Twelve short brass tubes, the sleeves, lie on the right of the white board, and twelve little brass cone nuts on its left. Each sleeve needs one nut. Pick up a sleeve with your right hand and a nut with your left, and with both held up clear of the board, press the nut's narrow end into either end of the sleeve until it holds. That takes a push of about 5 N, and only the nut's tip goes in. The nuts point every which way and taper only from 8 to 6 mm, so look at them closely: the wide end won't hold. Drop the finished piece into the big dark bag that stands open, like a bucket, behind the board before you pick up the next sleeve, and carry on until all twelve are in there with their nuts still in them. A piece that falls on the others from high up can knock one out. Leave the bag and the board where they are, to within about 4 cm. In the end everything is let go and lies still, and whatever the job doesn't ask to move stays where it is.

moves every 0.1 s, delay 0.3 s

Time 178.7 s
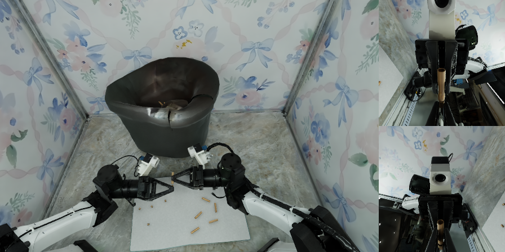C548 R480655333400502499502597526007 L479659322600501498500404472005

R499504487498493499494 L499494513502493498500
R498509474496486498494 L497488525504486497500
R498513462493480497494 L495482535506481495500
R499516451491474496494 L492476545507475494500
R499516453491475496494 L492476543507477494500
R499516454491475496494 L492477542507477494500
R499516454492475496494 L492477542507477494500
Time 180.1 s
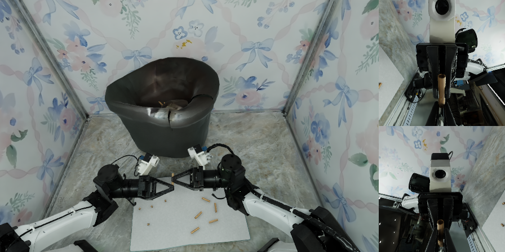C548 R481655333400502499502597526007 L479659323600501499500404472006

R499502494499496499494 L499496504501498499500
R499501496499498500494 L500498501500500500500
R500500499499499500494 L500499499500501500500
R500499501500500500494 L500499498
L500500498
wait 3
L500500499500501500520
L500500499500501500520
L500500499500501500513
hold
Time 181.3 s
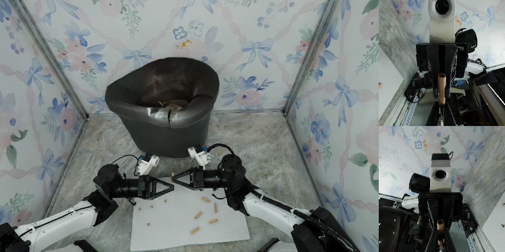C548 R481655333400502500502596526007 L479658323600501499500404472009

hold
hold
R512491505504502495494 L489504500497497505500
R524483509509505490494 L477508501494494511500
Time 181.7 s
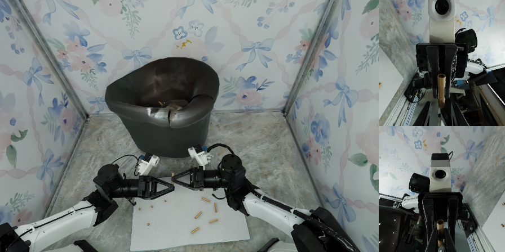C548 R481655333400502499502596526007 L479658323600501499500404472025

R524481508509505490494 L476508501493494511500
R522480512511506486494 L478515501491493515500
R518489515508506482494 L482529501486492519500
R517489523509508478494 L483538503484489523500
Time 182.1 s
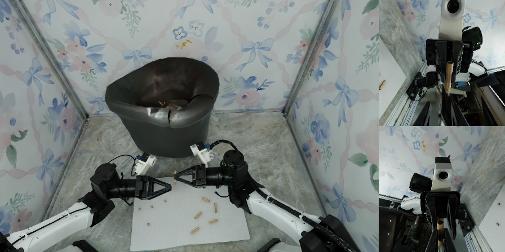C548 R484650334400506503506595532007 L476658324600504502505404473025

R519486526510509477494 L483539504484487524500
R513499518506507482494 L486532503488490519500
R511504520504507481494 L488534503488490519500
R511504523504509479494 L489534502488489520500
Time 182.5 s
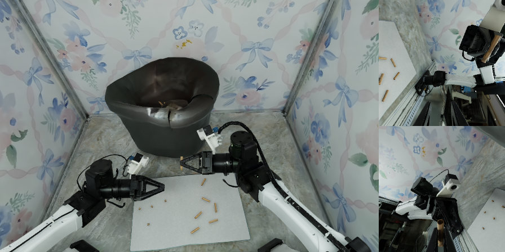C548 R489637339402516510519587546007 L471661325598519509520404481025

R509499522504507483494 L491527502490490516500
R510491524508508483494 L492528503490490518500
R511491526508509482494 L491532504489489519500
R509494524506508485494 L492528503490490517500
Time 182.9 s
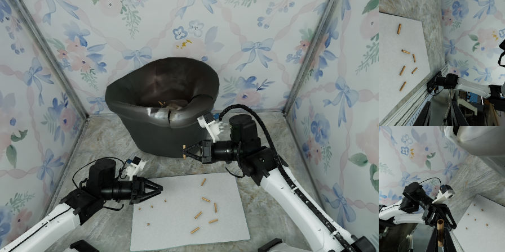C548 R491630345407530519536577553007 L468668326592536515537407494025

R509492526507509484494 L490529503490489518500
R509492528507510482494 L489530503488488519500
R507494527506508485494 L490526503490489516500
R506493529508509485494 L488527503489488517500
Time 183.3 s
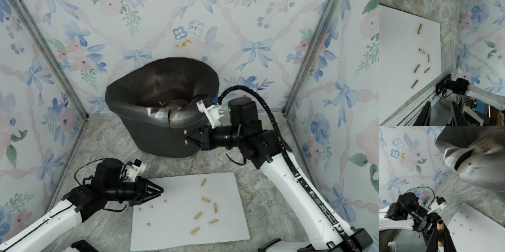C548 R493622351413539530549565558007 L467674327584551518551414504025

R506496530508509483494 L485529503488487519500
R504495528507508486494 L487525502490489516500
R504494533508509486494 L485526502489488517500
R504497536508510485494 L483528501489488518500
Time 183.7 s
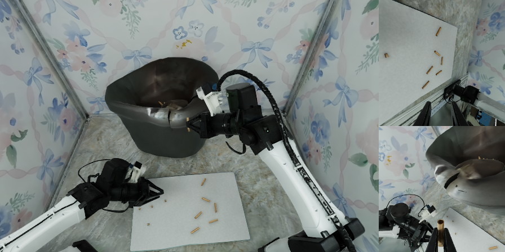C548 R495615359421546541561552560007 L466680328574564520562423515025

R502497535508509487494 L485525501490489517500
R501500539509510488494 L483525501490488517500
R502504542509511489494 L481525500489488518500
R500501544510511490494 L481524500490488518500
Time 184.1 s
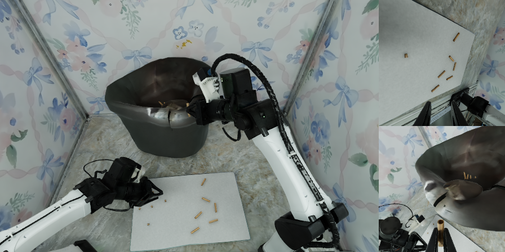C548 R495608368430549552571537560007 L463686330563575521570434526025

R498504548511511491494 L480525499489488518500
R496505550512510493494 L478525498489488518500
R495505551512510495494 L477525498489489518500
R493507553512509496494 L476525498489489519500
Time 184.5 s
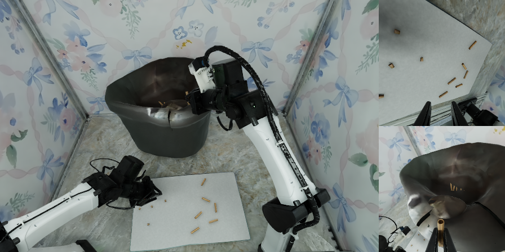C548 R494607378440549563579524557007 L461691331551584519576446537025

R491508553512509497494 L475525497489488520500
R491510550511508498494 L475525497490488520500
R490514548509508498494 L476526496490488520500
R489517547508507498494 L476527495489489520500
